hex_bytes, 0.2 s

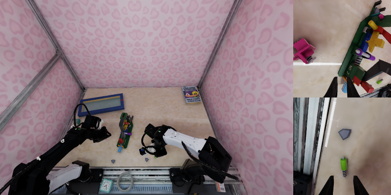R 48 822 225, -11 98 -15, -28 12 95, 32. L -272 796 334, 40 87 28, 84 -48 25, 16. Camera 884, -1 77 64, 100 2 0

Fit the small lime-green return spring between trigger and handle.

7F57CF81B7B97C3791A698167E68137F1845878D79
